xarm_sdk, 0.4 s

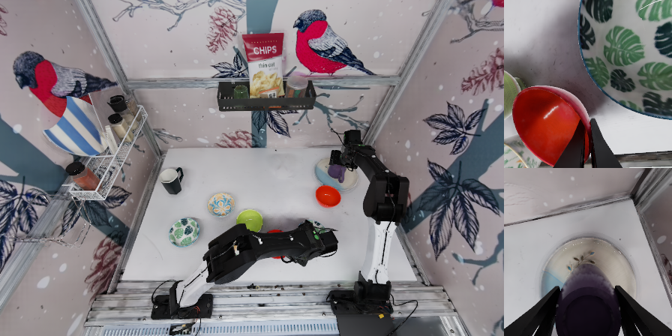R 574 -375 94, 53 -14 -83, -25 -97 0, 71. L 170 -76 45, 32 14 -94, -48 -83 -29, 5. Camera -120 65 881, 65 -1 -76, -2 -100 -1
right.set_servo_cartesian([573.9, -374.7, 94.2, 180.0, -33.6, -14.7])
right.set_gripper_position(682)
left.set_servo_cartesian([170.0, -76.2, 44.7, -163.0, -11.7, -33.7])
left.set_gripper_position(47)

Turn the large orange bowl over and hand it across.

right.set_servo_cartesian([571.9, -374.6, 88.1, 179.7, -32.7, -14.5])
right.set_gripper_position(640)
left.set_servo_cartesian([169.1, -78.0, 49.1, -163.8, -12.2, -33.4])
left.set_gripper_position(0)
